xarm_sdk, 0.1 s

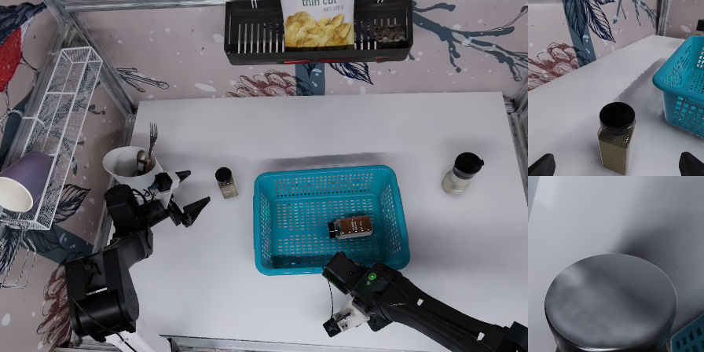R 168 -141 62, 9 -15 -98, 85 52 -1, 43. L 420 290 130, 64 -75 -17, -76 -64 -2, 86. Camera -1 -2 1057, 44 12 -89, 6 -99 -10
right.set_servo_cartesian([167.8, -140.6, 61.7, -179.7, 9.9, 121.4])
right.set_gripper_position(421)
left.set_servo_cartesian([420.3, 290.4, 129.9, -171.8, -79.9, -58.0])
left.set_gripper_position(842)

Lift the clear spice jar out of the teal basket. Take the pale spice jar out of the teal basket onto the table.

right.set_servo_cartesian([164.9, -140.9, 62.8, -179.5, 9.2, 121.6])
right.set_gripper_position(0)
left.set_servo_cartesian([423.0, 289.1, 130.7, -171.2, -80.6, -58.1])
left.set_gripper_position(698)
